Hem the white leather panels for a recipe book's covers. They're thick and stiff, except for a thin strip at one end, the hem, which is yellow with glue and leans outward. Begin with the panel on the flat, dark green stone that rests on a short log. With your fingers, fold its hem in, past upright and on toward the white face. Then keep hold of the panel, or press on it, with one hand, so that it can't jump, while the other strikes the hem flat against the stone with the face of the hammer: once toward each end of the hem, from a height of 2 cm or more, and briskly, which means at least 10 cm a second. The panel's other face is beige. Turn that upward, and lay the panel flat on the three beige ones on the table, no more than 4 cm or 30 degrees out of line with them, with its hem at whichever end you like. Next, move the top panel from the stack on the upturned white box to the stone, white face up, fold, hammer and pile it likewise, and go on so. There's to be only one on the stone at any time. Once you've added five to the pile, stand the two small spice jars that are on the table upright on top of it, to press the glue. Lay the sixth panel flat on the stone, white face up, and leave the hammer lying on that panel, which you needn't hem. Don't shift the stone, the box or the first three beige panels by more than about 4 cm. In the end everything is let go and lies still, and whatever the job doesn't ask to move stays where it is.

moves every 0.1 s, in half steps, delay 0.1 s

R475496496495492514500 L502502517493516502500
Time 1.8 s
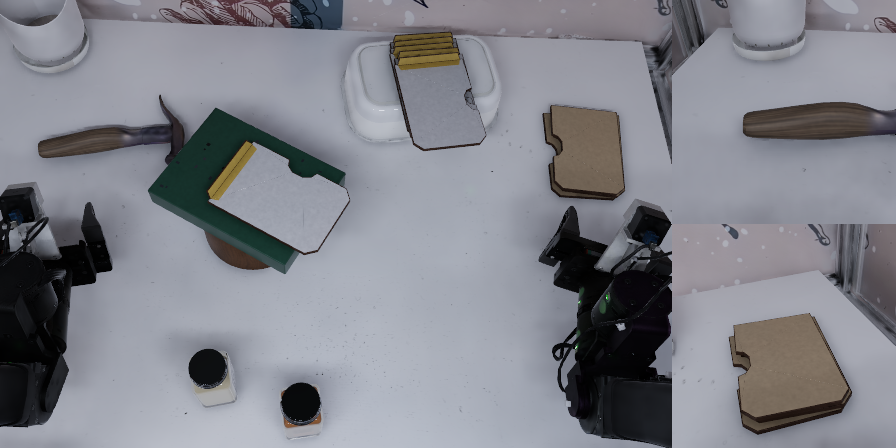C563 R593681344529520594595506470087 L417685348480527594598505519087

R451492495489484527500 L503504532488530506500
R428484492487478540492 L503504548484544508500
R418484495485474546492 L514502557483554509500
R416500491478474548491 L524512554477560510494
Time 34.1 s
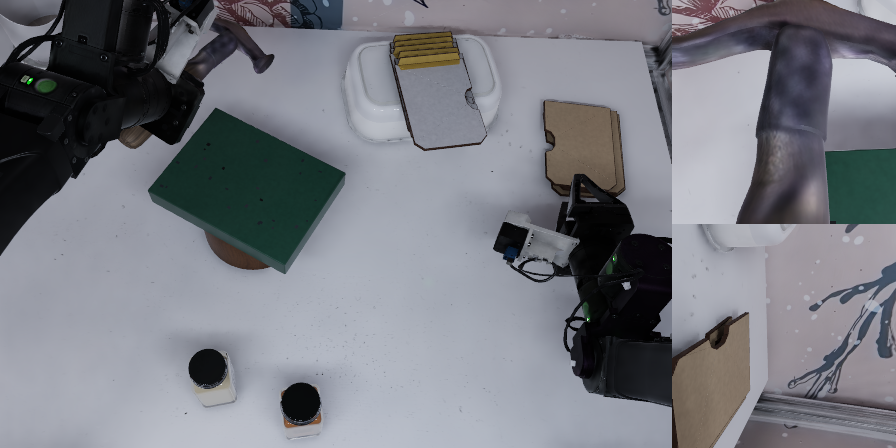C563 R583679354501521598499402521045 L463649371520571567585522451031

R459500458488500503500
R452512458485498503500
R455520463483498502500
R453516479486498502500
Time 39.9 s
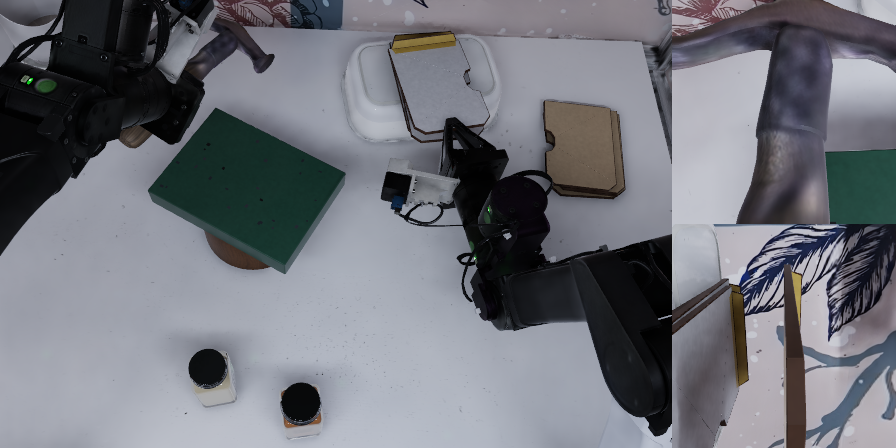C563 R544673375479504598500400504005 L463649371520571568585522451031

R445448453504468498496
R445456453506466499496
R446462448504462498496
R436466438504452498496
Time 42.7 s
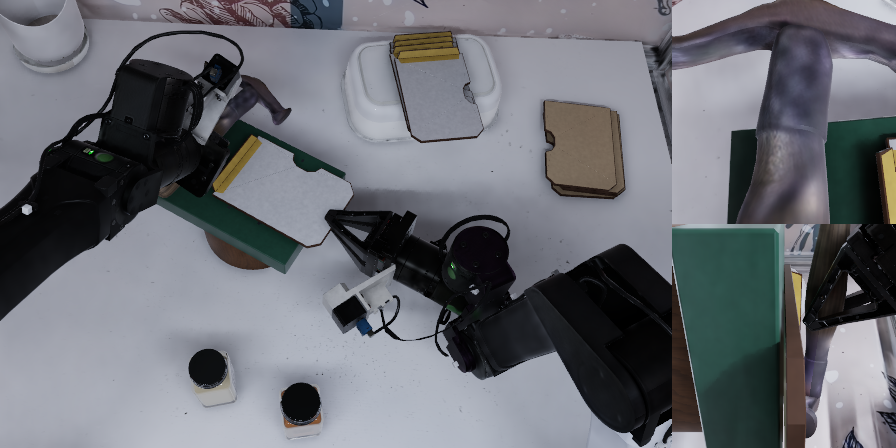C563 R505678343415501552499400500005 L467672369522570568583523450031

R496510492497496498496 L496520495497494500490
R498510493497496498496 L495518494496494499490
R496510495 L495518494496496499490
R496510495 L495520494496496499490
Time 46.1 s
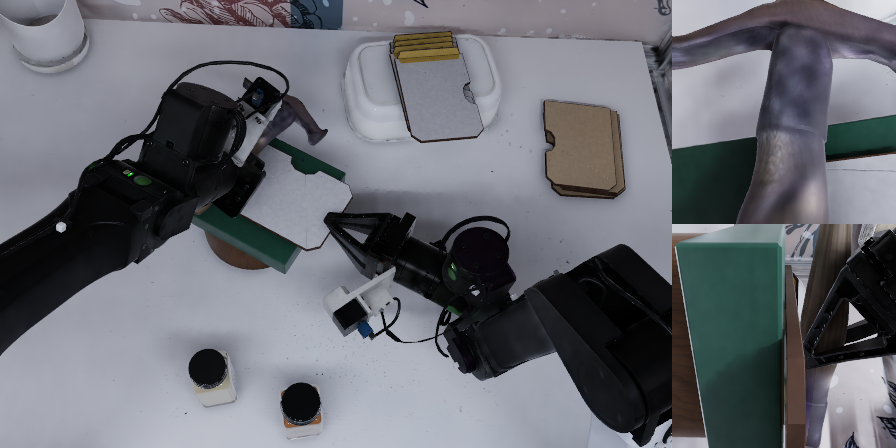C563 R505678342414501551498400500005 L479674363526570567579524444031

L508414496
L497420500516508502490
L482438501529514508490
L470460497540520513490
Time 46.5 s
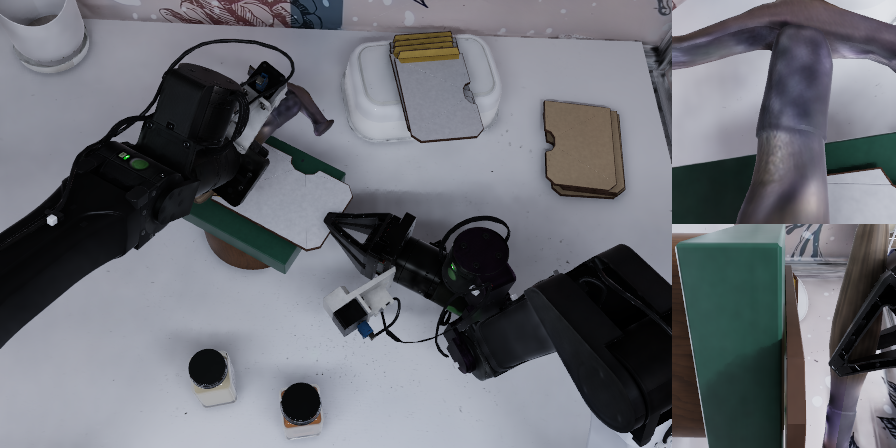C563 R505678342414501551498400500005 L480668364527570566579524443031

L466464502548522517490
L466454512556522516490
L471438521563522513490
L474426523567524511490
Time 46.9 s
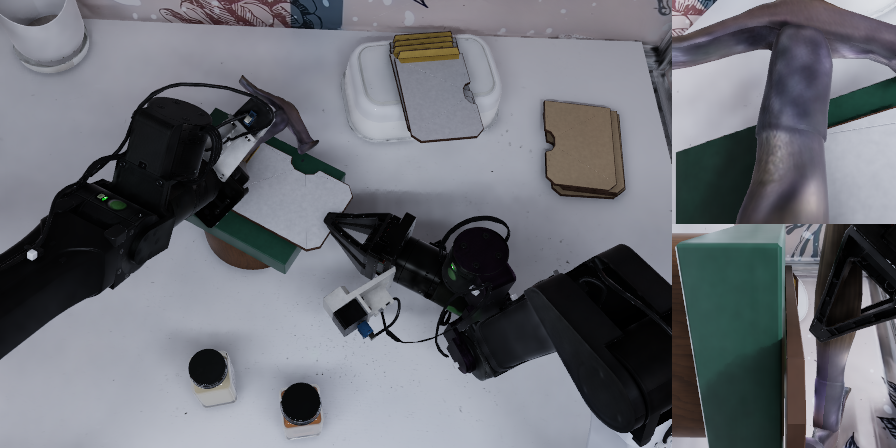C563 R505678342414501551498400500005 L474671361528562574569541440031

L479420524570524511490
L481418521570526511490
L484418518570528511490
L486416515571528512490
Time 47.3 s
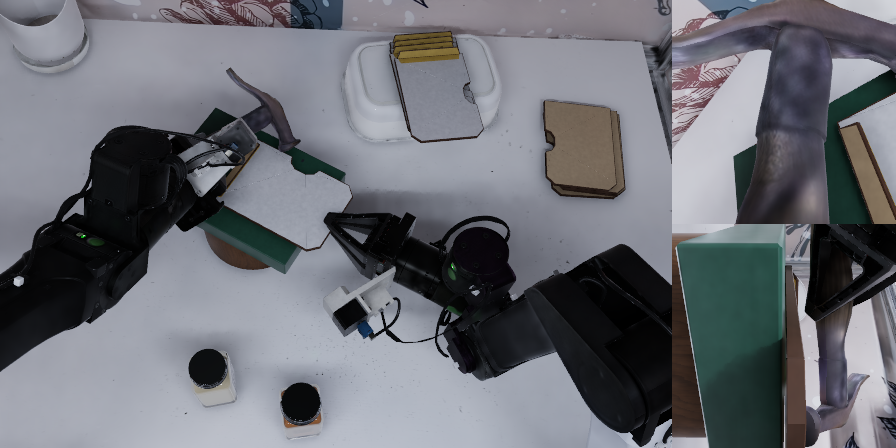C563 R505678342414501551498400500005 L469670363530547583561558445031

L486412512571530512490
L488412509571530512490
L489416507571530512490
L492428504570530514490
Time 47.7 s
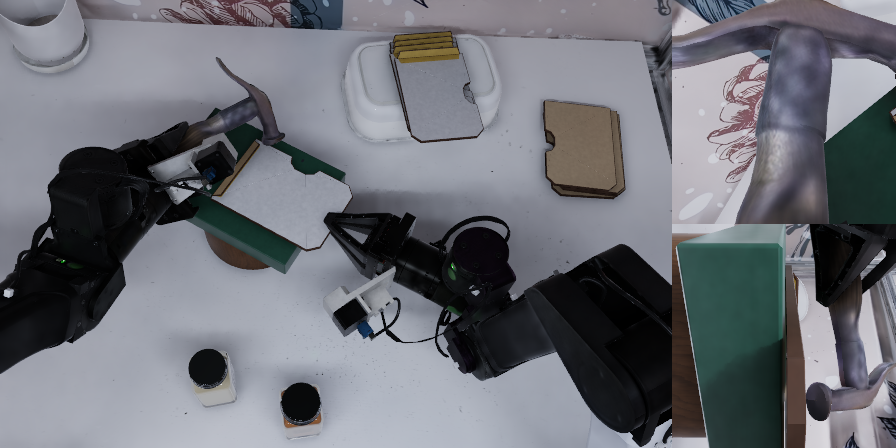C563 R505678342414501551498400500005 L463665365537525590549576459031

L493440499566530516490
L499448494551524512490
L501444493549524512490
L502444491547522511490
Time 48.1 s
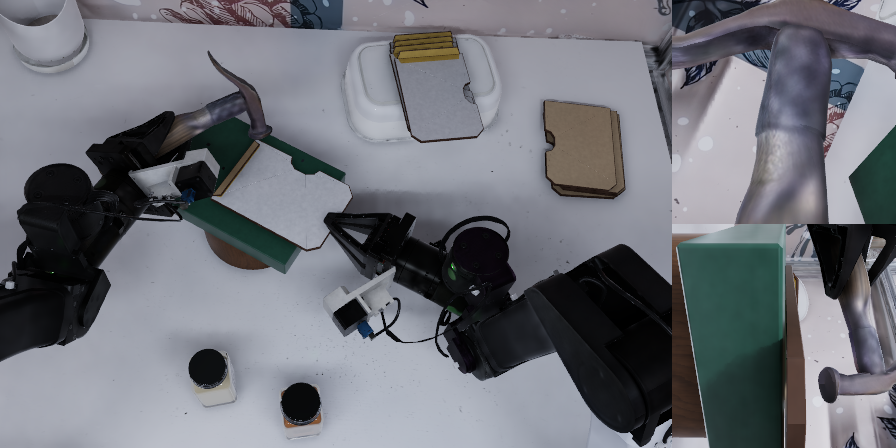C563 R505678342414501551498400500005 L460662366545506589540587473031

L496454492544522511490
L492466491541520512490
L491470488541520512490
L493470487541518512490
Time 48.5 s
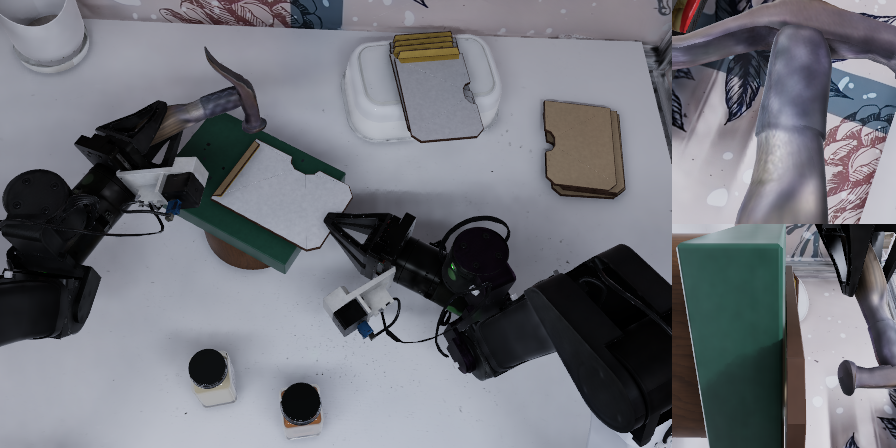C563 R505678342414501551498400500005 L458658366551494586535592485031

L498472486533516510490
L503472487524512506490
L504474488515508504490
L503484492510504503490
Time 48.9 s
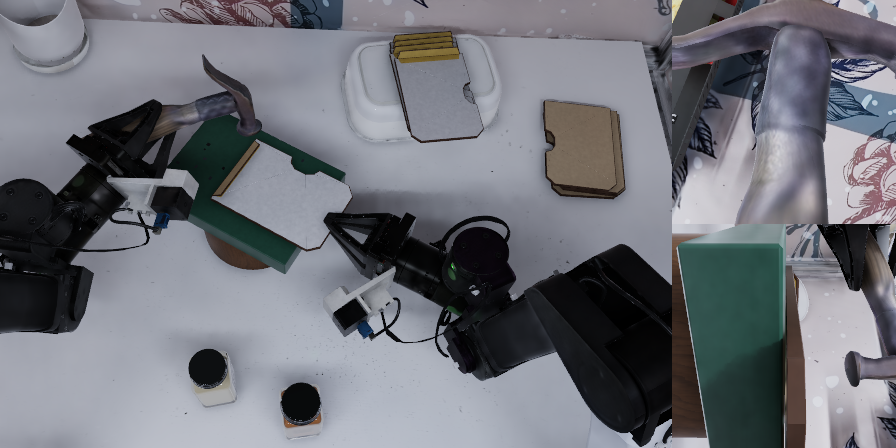C563 R505678342414501551498400500005 L457656365557485580531595496031

L500492497506502502490
L498494499
hold
hold
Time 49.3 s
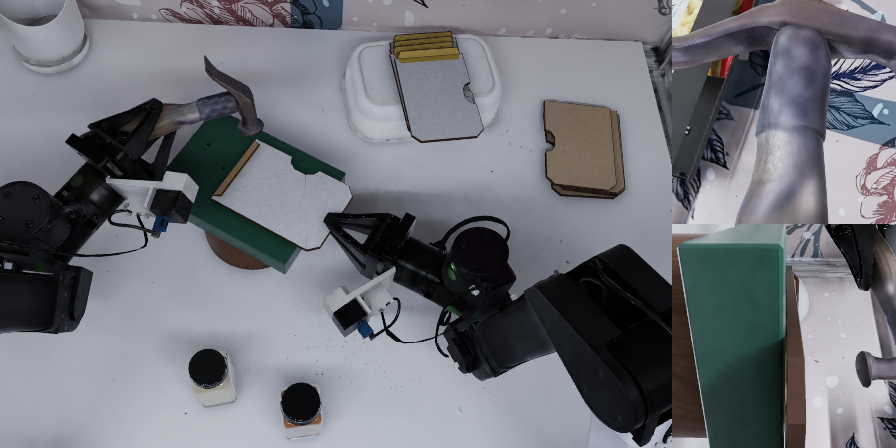C563 R505678342414501551498400500005 L458654364559482578530595500031

hold
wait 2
L502514501499500504490
L504526501497500510490
L510552500497500520490
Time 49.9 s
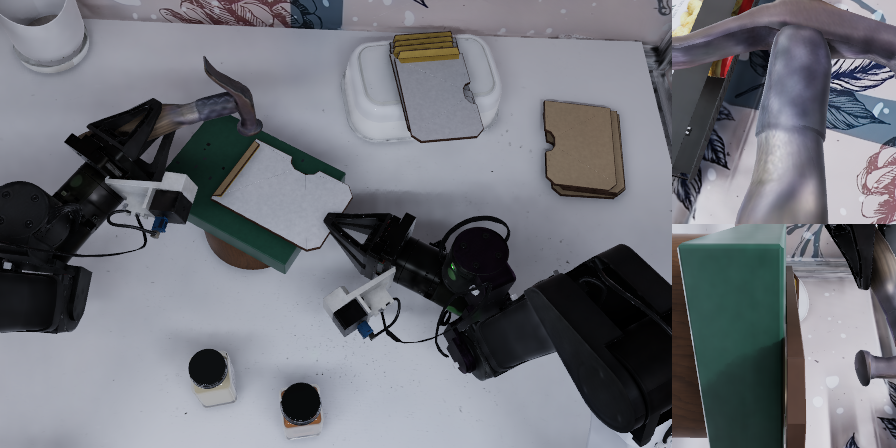C563 R505678342414502551498400500005 L458654364559482578529596500031

L513574500495500529490
L516598499493500535490
L520610497491500538490
L512552494492502517490
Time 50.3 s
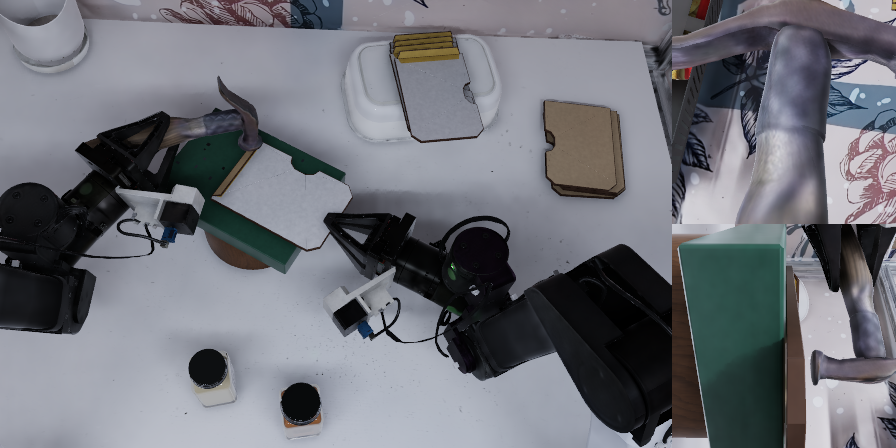C563 R505678342414502551498400500005 L458663365560489579517599501031

L502494491495502496490
L496480492489502484490
L486462472490504477490
L475442453494504472490
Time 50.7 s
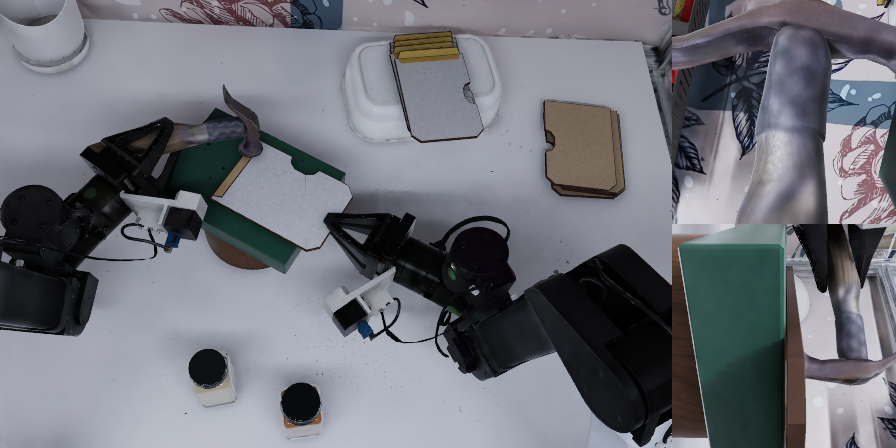C563 R505678342414502551498400500005 L458664365560490579515599501031

L468432443498502473490
L466454433501502483490
L466480423501504493490
L478498440498506496490
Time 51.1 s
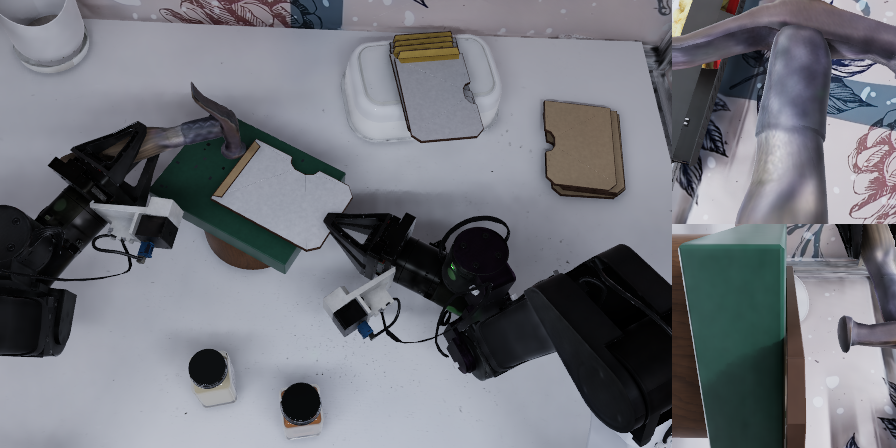C563 R505678342414502551498400500005 L453657357558485580524597501031

L498526463498506509490
L515546484498506519490
L519572489498504529490
L523596493493502535490
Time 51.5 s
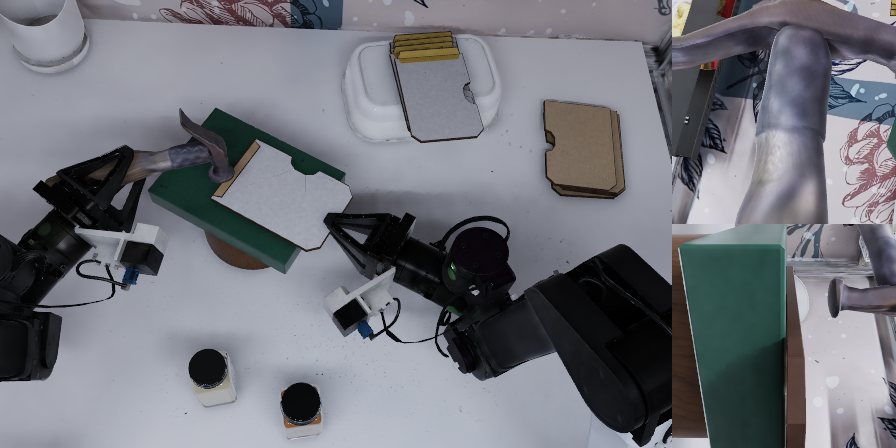C563 R505678342414502551498400500005 L450660352560488579520598500031

L513544493496502515490
L505492491496502495490
L498476493491502483490
R502488501 L484450498491504473490
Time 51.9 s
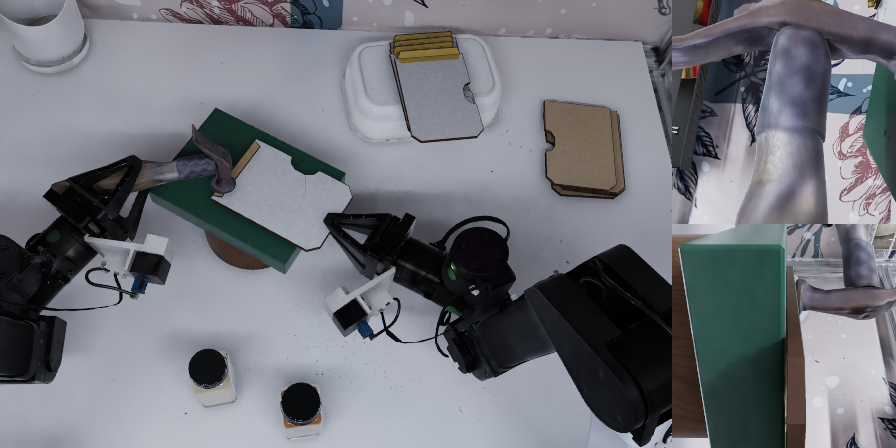C563 R505678342414502551498400500005 L451664352560490579513599503031

R500474500 L476426502496504466490
R502470501 L471428508496502466490
R508444496 L458414521497504475490
R515418494 L448402528497504485490
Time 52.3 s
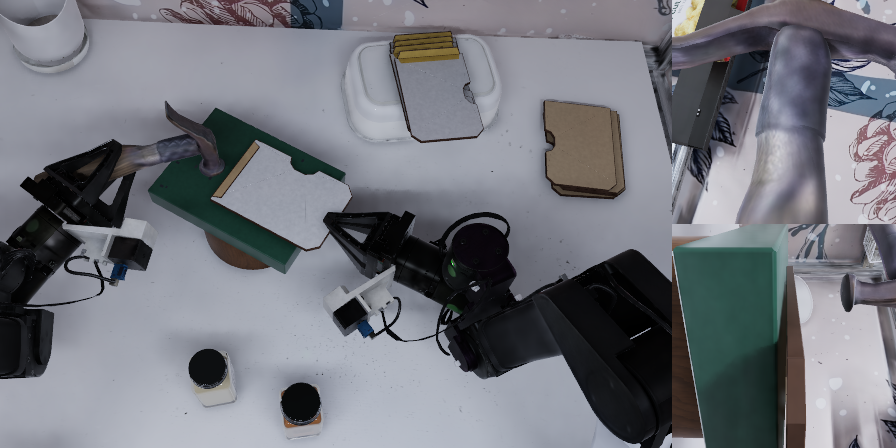C563 R504677342414504550497400501005 L447657352559484579524597501031

R540418503498508509496 L468422531482498484490
R565424520497518513496 L502458527465492480490
R590432544499530517496 L530504523446488476490
R605430561501538521496 L535526530435482473490
